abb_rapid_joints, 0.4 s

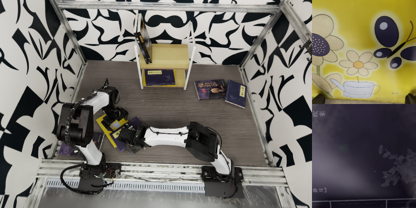R joints 77 125 91 -45 10 36, 138 131 16, 21 15 -97, 63 -78 2, 78. L joints -4 98 58 -55 11 -51, 245 248 26, -16 -17 -97, 73 -69 0, 90. Camera -125 38 904, 50 0 -86, 3 -100 2
T_ROB_R: MoveAbsJ [77.1,124.8,91.3,-45.0,10.3,35.6], vmax, fine, tool0;
T_ROB_R: g_MoveTo 77.7;
T_ROB_L: MoveAbsJ [-3.9,98.5,57.6,-55.4,10.8,-51.0], vmax, fine, tool0;
T_ROB_L: g_MoveTo 89.9;

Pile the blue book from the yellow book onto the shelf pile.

T_ROB_R: MoveAbsJ [72.3,118.4,83.9,-31.4,-1.0,33.2], vmax, fine, tool0;
T_ROB_R: g_MoveTo 77.1;
T_ROB_L: MoveAbsJ [-5.4,100.6,55.5,-57.2,13.3,-52.0], vmax, fine, tool0;
